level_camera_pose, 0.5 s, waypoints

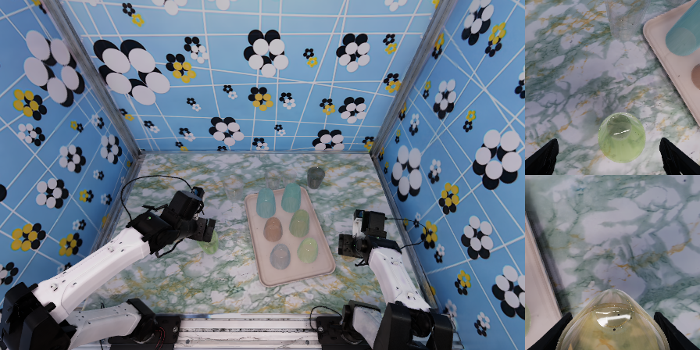R 303 815 351, 6 90 42, 99 0 -13, 71. L -210 715 385, 12 83 54, 97 2 -25, 91. Camera 876, -1 77 64, 100 1 0
R576704338506590542599500487071 L448679346512583554597502475091

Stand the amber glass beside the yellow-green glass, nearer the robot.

R563680336500590543600500499030 L412673358506578562599501490091
